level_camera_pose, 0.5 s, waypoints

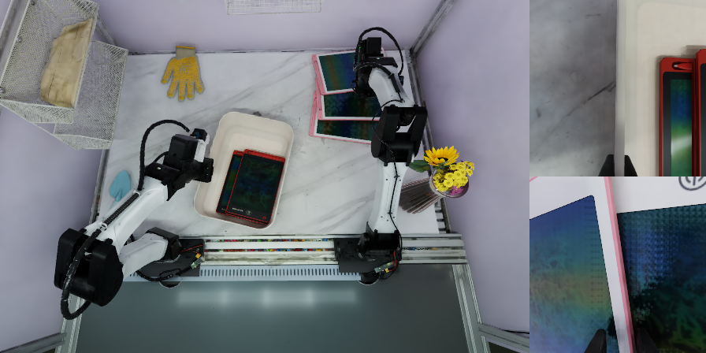R 350 883 617, 24 90 37, -3 39 -92, 19. L -193 843 302, 24 87 43, 96 -15 -23, 4. Camera 911, -1 95 30, 100 1 0
R588721404524590537497539408019 L452711326524587543596485477004

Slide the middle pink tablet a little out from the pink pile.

R588723406526589538499540408020 L452712325526587542596484475000
